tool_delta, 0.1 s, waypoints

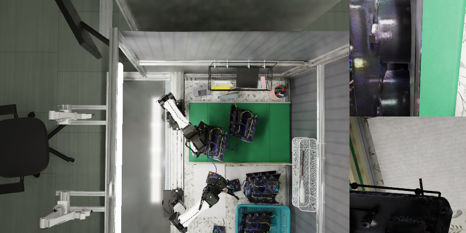R 205 1757 -365, 16 98 7, -19 10 -98, 27. L 107 1735 -84, 24 96 -15, -97 24 2, 3. Camera 1993, -2 100 3, 100 2 0

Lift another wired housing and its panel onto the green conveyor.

R480451497497500502473 L467517513493506508497
